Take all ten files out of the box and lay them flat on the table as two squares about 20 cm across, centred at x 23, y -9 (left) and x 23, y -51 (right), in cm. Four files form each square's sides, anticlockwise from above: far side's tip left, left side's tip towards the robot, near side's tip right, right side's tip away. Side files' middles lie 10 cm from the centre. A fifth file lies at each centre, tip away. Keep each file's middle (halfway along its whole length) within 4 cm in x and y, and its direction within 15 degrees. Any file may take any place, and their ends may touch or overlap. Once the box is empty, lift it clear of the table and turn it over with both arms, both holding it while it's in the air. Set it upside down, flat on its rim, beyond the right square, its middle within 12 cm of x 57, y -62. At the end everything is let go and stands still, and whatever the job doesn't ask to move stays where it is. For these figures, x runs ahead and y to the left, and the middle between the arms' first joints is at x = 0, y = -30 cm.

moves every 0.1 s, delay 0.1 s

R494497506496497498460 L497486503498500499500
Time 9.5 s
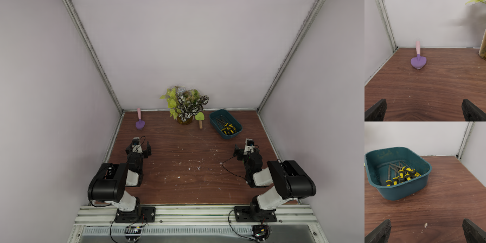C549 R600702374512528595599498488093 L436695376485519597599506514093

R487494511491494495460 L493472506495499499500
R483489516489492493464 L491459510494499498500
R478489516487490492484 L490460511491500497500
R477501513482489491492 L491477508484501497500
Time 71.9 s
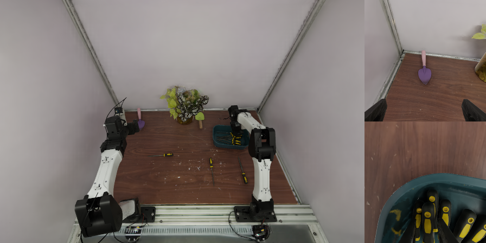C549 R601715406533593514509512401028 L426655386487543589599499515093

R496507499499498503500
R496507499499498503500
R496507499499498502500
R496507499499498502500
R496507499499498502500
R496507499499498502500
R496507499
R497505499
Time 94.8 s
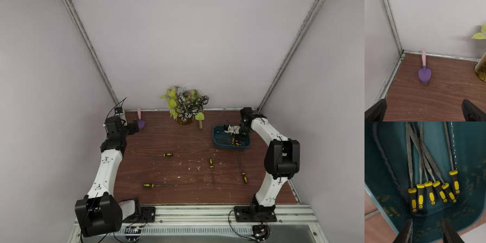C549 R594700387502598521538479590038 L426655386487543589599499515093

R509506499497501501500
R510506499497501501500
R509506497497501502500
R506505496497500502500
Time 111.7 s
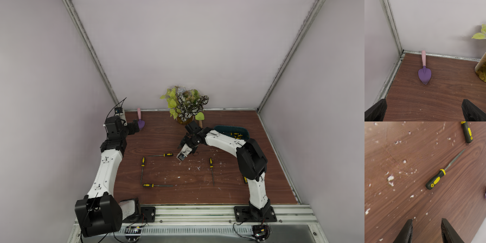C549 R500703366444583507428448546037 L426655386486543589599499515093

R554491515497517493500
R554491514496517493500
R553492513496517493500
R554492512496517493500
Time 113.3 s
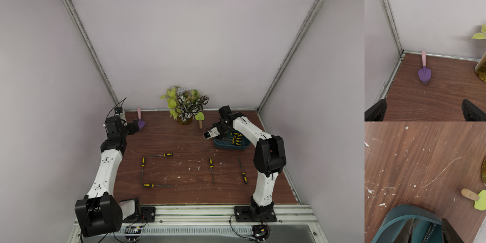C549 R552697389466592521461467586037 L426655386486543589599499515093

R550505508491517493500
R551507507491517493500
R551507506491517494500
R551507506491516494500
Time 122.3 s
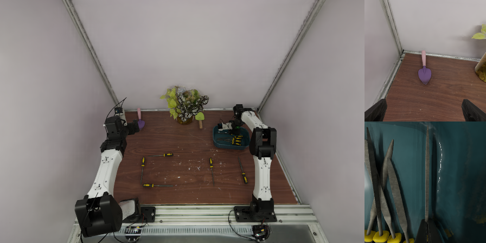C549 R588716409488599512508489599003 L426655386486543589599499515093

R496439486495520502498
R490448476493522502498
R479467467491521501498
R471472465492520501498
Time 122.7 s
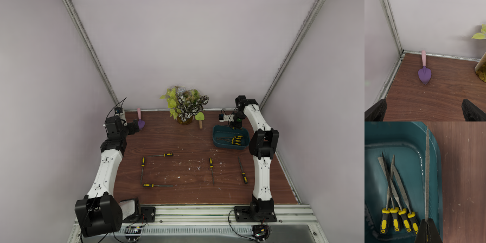C549 R587701410488598514523489597003 L426655386486543589599499515093

R467472467496519500498
R467470469500519500498
R468471473502518500498
R469473478504518500498
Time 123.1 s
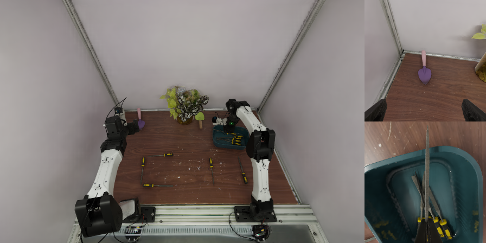C549 R574702398491600502540501592003 L426655386486543589599499515093

R469476482505518500498
R469478482505518500498
R468478482506518500498
R467477482506518500498
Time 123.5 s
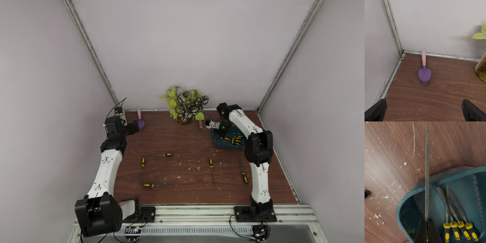C549 R563702389494600501552502585003 L426655386486543589599499515093

R468476482506517501498
R468476483506517501498
R469477482506517501498
R468478482506517501498
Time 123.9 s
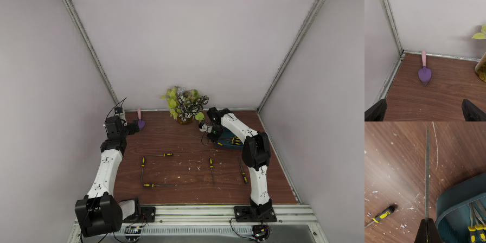C549 R551703382496600501563502577003 L426655386486543589599499515093

R468478481506517501498
R468478482507517502498
R468478482507517502498
R468478482507517502498
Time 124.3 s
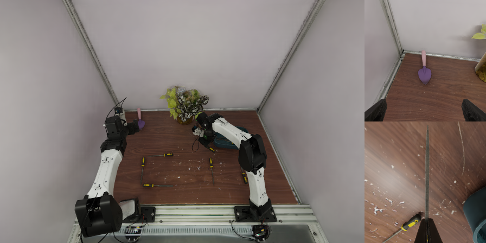C549 R540704374498600501571501570003 L426655386486543589599499515093

R467478483507517502498
R468479483507517503498
R468480483506517503498
R467481484506517503498
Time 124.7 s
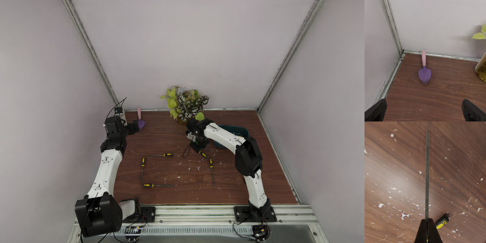C549 R527704365500600503581498559003 L426655386486543589599499515093

R466482485506517503498
R465484485506517502498
R466489484505517501498
R468492483504517500498
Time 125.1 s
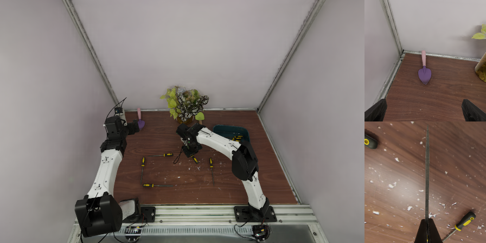C549 R514702357498600507587498548003 L426655386486543589599499515093

R469492483504518501498
R469491484505518501498
R469491484505519502498
R468492484505519501498
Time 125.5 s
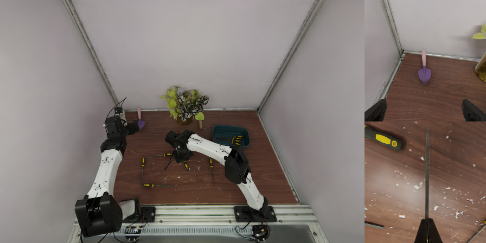C549 R504704350499600508593498538003 L426655386486543589599499515093

R472499484504519501498
R475505485504520501498
R486513489504521501498
R492515496505520502498
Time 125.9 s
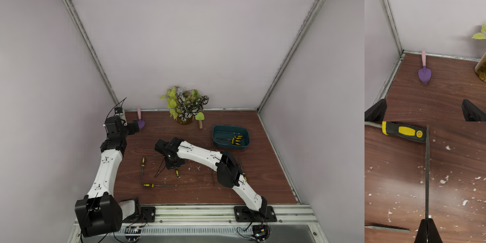C549 R492708342500599510598498521003 L426655386486543589599499515093

R495514502506518503498
R497507507506514503498
R497503509506509503498
R497502509505506503498
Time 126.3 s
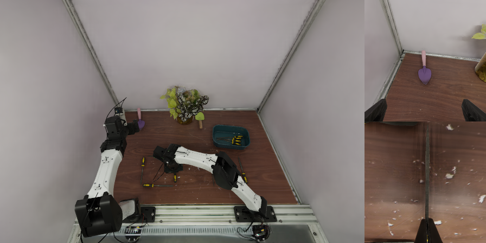C549 R491715339502599511600497507003 L426655386486543589599499515093

R500504507504504501498
R500502506504502501498
R499501507504502501498
R500501506504501501498
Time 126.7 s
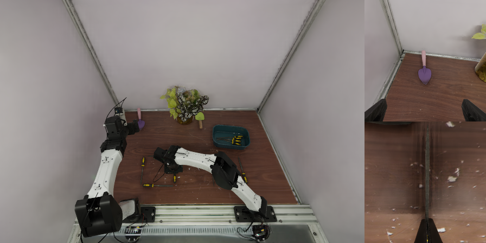C549 R491719339501599512600499502003 L426655386486543589599499515093

R500501506504501501498
R500501506504501501498
R499497506504501501498
R498493507504501501498
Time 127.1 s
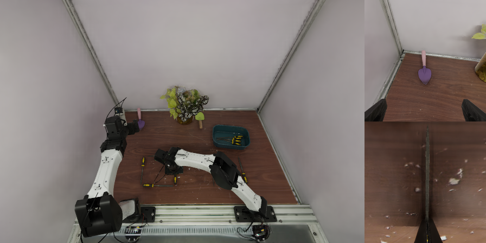C549 R492722339501599512600498501003 L426655386486543589599499515093

R499493507504501501498
R499493507504501501498
R499493507504501501498
R499493506504501501498
R500493506503501501498
R500493506503501501498
R500493506503500501498
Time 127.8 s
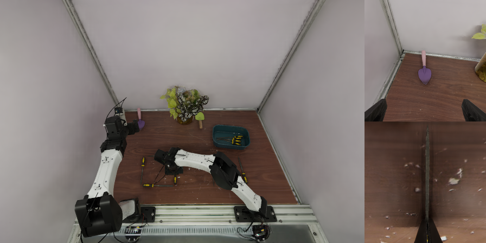C549 R492722339502599513600498501003 L426655386486543589599499515093

R499493506
R499494505
R499494505
R499494503
R499495501
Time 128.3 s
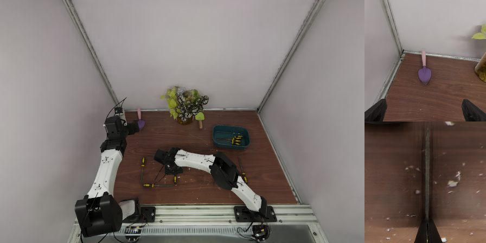C549 R492721340502599515600498501003 L426655386486543589599499515093

R499495498
R499496497
R500496496
R501497496
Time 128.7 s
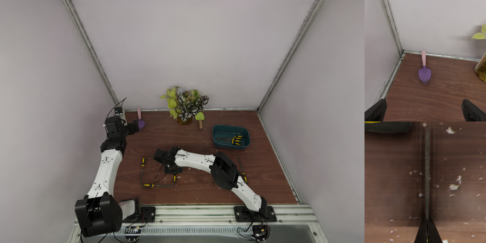C549 R491721341501598517600499501003 L426655386486543589599499515093

R501498496
R501500496
R501502496
R502502497
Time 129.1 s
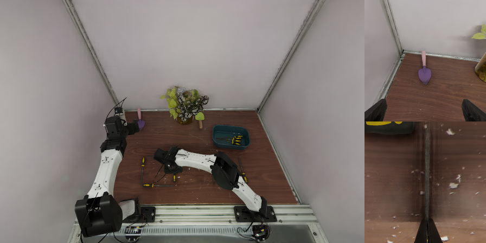C549 R491720341500599517600500501003 L426655386486543589599499515093

R501502498
R501502499
hold
R500501500500500499536
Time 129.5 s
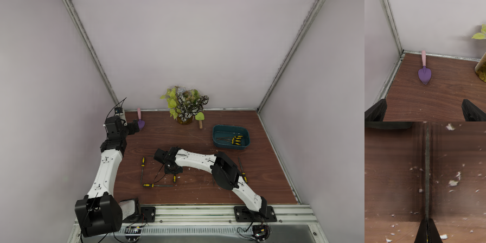C549 R491720340500599516600500501003 L426655386486543589599499515093

R500501500500500499536
R500501500500500500524
hold
R499501501
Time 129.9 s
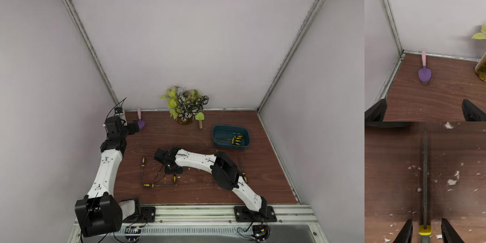C549 R491720340501599515600499501037 L426655386486543589599499515093

R498501501
R502485501500501500500
R505469500
R513459503501505501500
R521454507501509502500
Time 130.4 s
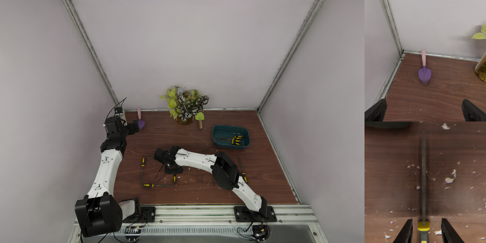C549 R492719340502599515600498501037 L426655386486543589599499515093

R532459512501513502500
R539470516501516501500
R545485516500518499500
R545494516499518498500
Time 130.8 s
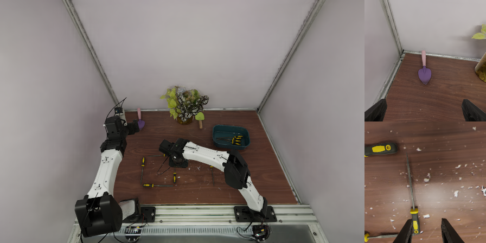C549 R500704344499599517599503490037 L426655386486543589599499515093

R544497517500519499500
R542495518501519500500
R540493519502520501500
R538492521503520502500
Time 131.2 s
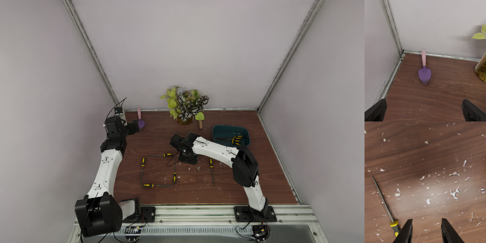C549 R514704349504599514596500472037 L426655386486543589599499515093

R538493521503520502500
R539495521503520502500
R539495521503521501500
R539495521503521501500
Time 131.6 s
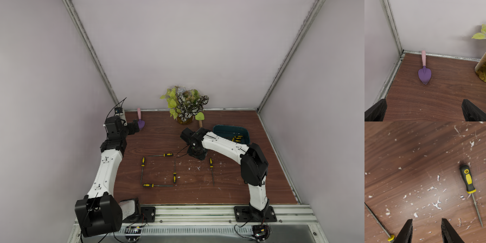C549 R527702355505599514589502454037 L426655386486543589599499515093

R540495521504521501500
R541495520504521500500
R542494520503521500500
R541494520503522500500
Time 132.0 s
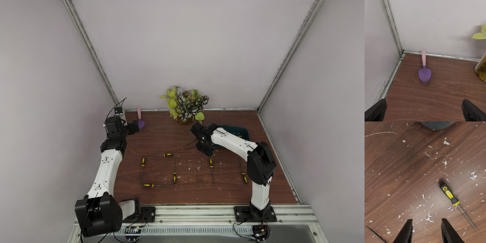C549 R539700362507599514577504436037 L426655386486543589599499515093

R542495519503522500500
R543496517503522499500
R543496517503522499500
R543496518502522499500
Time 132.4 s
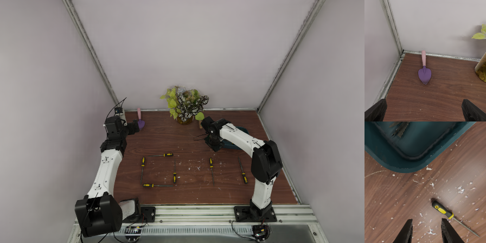C549 R552699368508599514561506421037 L426655386486543589599499515093

R544497518502522498500
R544497518502522498500
R543497518502522498500
R542498519502522498500
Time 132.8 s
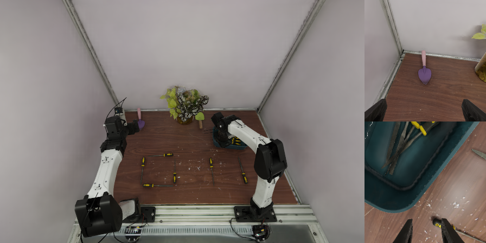C549 R564699373510599513545507411037 L426655386486543589599499515093

R542501519502522498500
R542505519501522498500
R542510519499521498500
R542513519499521497500
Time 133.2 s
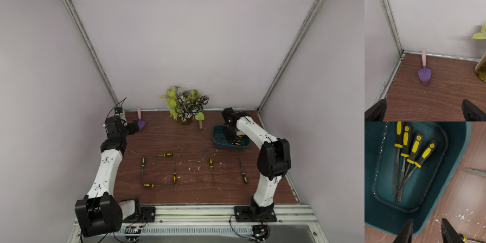C549 R578696380512598514521512403037 L426655386486543589599499515093

R540513517499520497500
R535512514499517497500
R529511513499515498500
R519510509498510498500
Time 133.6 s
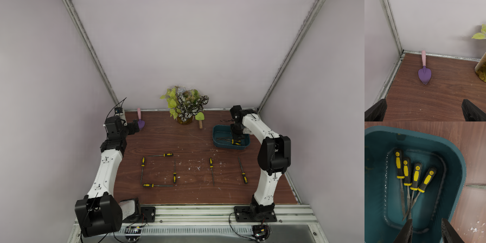C549 R590698386514598513503512401037 L426655386486543589599499515093

R516510507498509498500
R515510506498508497500
R516510505498508497500
R517510505497507497500
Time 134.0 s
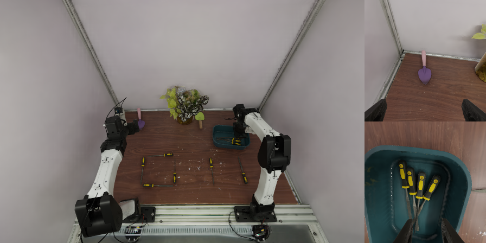C549 R594699388515598513495513401037 L426655386486543589599499515093

R516510504497507497500
R515510504497506498500
R514510503497506498500
R513510503497506498500
